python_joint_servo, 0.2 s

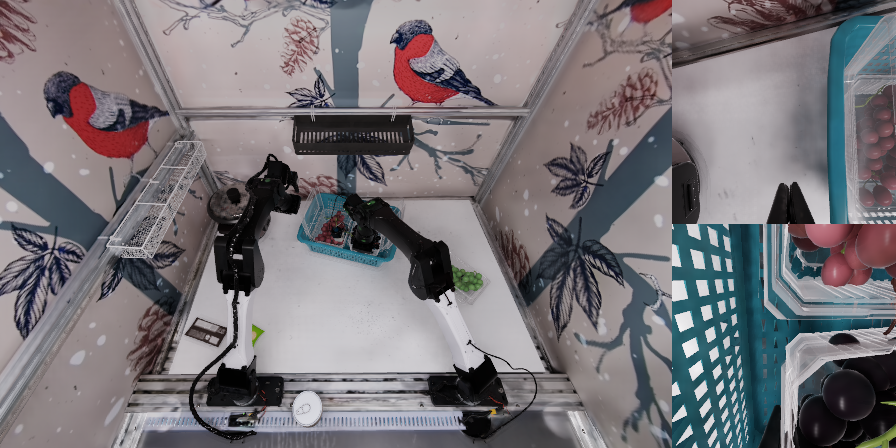R joints 33 144 137 -77 3 -44, 438 -40 59, 13 2 -99, 96 -26 12, 5. L joints -7 133 129 -56 8 7, 560 214 146, 47 -17 -87, -28 -96 4, 0. Camera -126 53 880, 64 0 -77, 0 -100 0
right.servo_j([0.570, 2.521, 2.398, -1.342, 0.056, -0.766])
right.gripper.move(0.005)
left.servo_j([-0.118, 2.321, 2.248, -0.985, 0.133, 0.120])
left.gripper.move(0.000)

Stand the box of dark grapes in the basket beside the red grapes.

right.servo_j([0.567, 2.523, 2.407, -1.351, 0.060, -0.769])
right.gripper.move(0.000)
